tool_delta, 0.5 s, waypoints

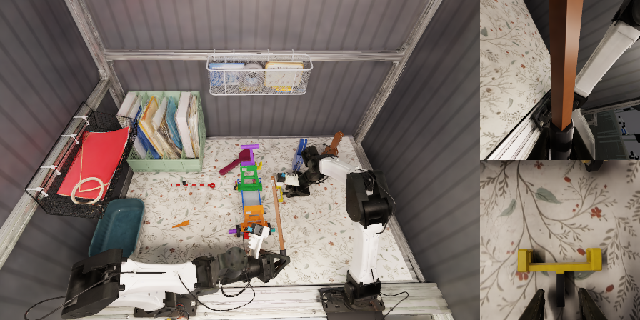R 213 873 521, -49 87 1, 0 -1 100, 32. L 127 708 193, 94 23 26, 33 -83 -44, 17. Camera 894, 0 78 63, 100 0 0

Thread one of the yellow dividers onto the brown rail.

R502499506500500500499 L500500500500500500483
